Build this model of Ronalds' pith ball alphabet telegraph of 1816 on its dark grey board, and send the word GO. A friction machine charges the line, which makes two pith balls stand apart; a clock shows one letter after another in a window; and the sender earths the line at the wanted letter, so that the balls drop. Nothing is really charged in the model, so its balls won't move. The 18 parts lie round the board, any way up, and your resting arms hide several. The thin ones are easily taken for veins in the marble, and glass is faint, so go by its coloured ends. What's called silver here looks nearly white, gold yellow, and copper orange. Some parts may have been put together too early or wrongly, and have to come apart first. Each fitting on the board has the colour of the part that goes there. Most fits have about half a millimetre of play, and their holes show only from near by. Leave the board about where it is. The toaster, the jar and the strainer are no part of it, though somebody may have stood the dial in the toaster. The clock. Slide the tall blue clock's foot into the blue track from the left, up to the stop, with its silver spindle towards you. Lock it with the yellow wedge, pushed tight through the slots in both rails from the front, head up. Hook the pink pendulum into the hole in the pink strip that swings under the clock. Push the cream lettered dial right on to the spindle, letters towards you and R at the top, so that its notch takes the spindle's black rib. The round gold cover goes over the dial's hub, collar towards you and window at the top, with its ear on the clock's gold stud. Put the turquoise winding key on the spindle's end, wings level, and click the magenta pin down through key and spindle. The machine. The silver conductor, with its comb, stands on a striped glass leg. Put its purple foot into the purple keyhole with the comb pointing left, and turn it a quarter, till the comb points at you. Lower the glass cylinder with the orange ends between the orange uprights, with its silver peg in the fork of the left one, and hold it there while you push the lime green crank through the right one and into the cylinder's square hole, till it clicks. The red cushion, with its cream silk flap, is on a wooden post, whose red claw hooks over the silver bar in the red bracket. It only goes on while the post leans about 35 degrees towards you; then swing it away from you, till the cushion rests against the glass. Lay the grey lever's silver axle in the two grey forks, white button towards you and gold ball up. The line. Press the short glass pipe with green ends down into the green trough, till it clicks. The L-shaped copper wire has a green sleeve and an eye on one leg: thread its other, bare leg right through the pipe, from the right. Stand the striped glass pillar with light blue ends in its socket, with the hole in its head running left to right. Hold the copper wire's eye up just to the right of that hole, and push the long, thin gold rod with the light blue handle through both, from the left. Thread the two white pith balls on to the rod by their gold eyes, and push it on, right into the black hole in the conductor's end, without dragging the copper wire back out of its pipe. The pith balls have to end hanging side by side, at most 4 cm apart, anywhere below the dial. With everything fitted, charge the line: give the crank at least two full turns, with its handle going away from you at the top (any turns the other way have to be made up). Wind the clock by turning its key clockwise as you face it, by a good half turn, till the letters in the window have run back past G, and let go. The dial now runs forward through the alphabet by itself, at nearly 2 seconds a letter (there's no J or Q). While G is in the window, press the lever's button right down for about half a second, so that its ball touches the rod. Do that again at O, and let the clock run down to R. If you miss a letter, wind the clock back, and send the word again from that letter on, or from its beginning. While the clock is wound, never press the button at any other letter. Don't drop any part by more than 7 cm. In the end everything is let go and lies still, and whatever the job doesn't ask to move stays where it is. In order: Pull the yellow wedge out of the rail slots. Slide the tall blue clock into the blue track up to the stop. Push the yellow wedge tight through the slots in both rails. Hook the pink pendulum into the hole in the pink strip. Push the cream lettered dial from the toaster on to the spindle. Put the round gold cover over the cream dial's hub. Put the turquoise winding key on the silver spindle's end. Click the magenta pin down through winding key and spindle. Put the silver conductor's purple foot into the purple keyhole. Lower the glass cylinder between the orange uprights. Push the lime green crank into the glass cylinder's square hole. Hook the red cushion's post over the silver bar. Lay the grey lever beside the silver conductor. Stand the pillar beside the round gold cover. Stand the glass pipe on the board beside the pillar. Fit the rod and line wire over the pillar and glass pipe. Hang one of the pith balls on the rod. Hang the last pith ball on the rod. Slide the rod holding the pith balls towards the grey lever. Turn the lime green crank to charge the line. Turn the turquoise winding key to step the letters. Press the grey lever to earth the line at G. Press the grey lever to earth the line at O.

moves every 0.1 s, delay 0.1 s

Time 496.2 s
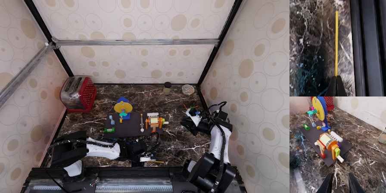C551 R555670341430546554561499579025 L501720297549587499496501400003

R513506517491520502500 L493485498499500503498
R520510526487530502500 L491476499
R525512533486535503500 L495467502
R530514540484541504500 L487461506500501496497
R534516544483545504500 L482455510501501493497
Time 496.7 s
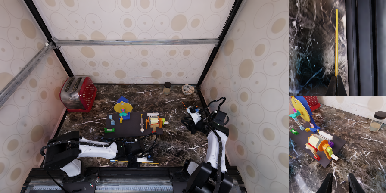C551 R558674346443552564578510562025 L492718295539592496496497400003

R536515545483547503500 L469453516502502490497
R538514546484548503500 L456457516502503490497
R540516545484549503505 L448464518502505490497
R540512545485549502505 L447468519502506490497
R540506546487548500500 L449470523503507489497
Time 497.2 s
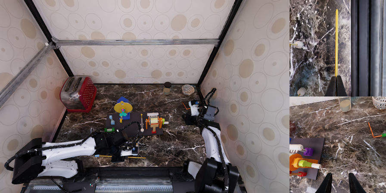C551 R565684358472570566596526513028 L470705300539592496500496400003

R539503546488548499500 L451472524504509489497
R538506543487548499500 L452474529505510489497
R536509540486547499500 L452475532507510490497
R535513535484547499500 L453474540509510490497
R534515531483546499500 L455471549512510490497
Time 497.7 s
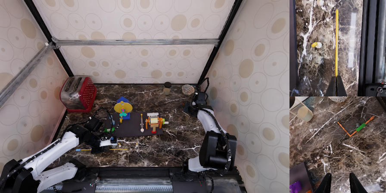C551 R574689375502584554588524459029 L443700310542591494506490401003

R532519529482546499500 L454473556513509491497
R531522526481545498500 L453477560513508493497
R532527525480544498500 L452480563513507494497
R532532522480543498500 L451482567514505495497
R529536519484535498500 L452485572514503497497
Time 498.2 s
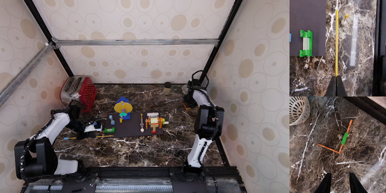C551 R584697392521594527555512417029 L421694328547588494508489401003

R526538514487528497500 L454488575513501498497
R521525502490519496500 L464494572513500499497
R516512497494512495500 L471500568512499499498
R511502494496507495500 L486506551510500499498
R509498497498504494500 L496510541510500499498
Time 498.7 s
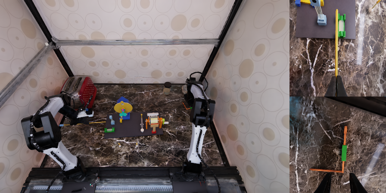C551 R589708398523597509531501405029 L406694350549587497509492401003

R509498499499502494500 L500505529510500499498
R509499499499502494500 L499500527512500500498
R507500500499501495500 L499497525512499500498
R505501500499501497500 L499496524511499500497
R503502500 L499496523511499499497
